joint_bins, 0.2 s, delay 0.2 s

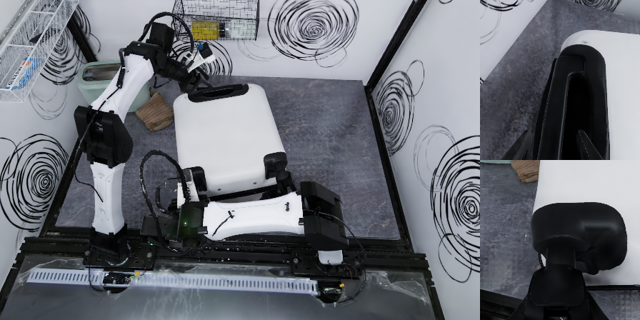R joints 91 108 87 -56 48 72, 121 87 176, 74 16 -65, 21 -98 1, 42. L joints -13 128 128 -57 41 43, 497 76 238, 25 -73 -63, -94 -35 3, 43. Camera -176 -43 894, 51 0 -86, 3 -100 2

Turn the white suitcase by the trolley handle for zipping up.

128 128 128 128 128 128 100 127 128 123 134 127 126 122
